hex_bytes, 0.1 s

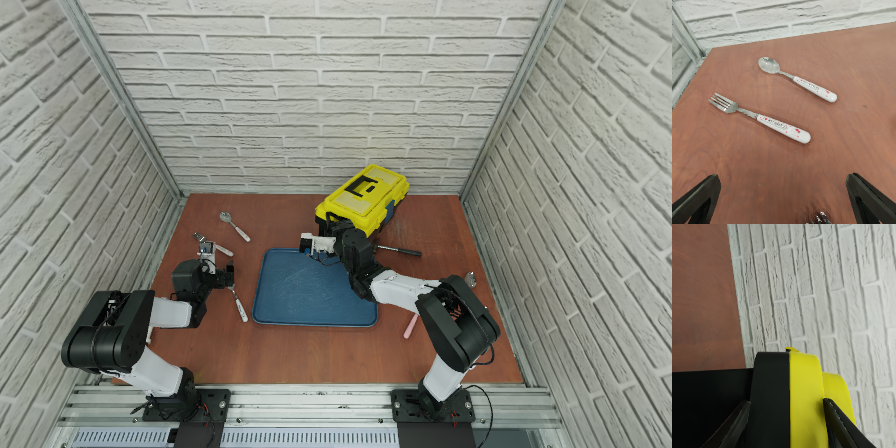R -15 680 547, -41 15 90, 14 -97 22, 53. L -377 827 500, -6 46 89, 99 13 0, 90. Camera 895, 1 78 62, 100 -1 0

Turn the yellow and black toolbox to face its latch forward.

83B8098957E075A8158CB800800800800800800069
